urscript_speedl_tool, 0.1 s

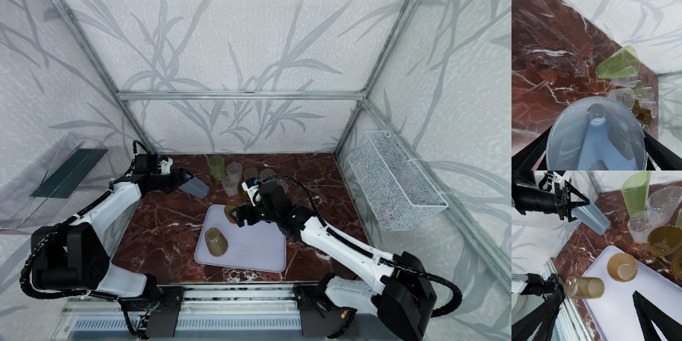R -53 588 300, -75 56 35, 64 50 58, 94. L -313 628 461, 38 72 58, 82 -56 16, 81. Camera 799, 0 77 64, 100 0 0

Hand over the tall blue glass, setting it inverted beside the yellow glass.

speedl(in_tool([0.097, 0.057, -0.043, 0.28, 0.33, 0.60]), a=5) # right
rq_move(0) # right
speedl(in_tool([-0.064, 0.126, 0.026, -0.54, -0.04, -0.32]), a=5) # left
rq_move(71) # left
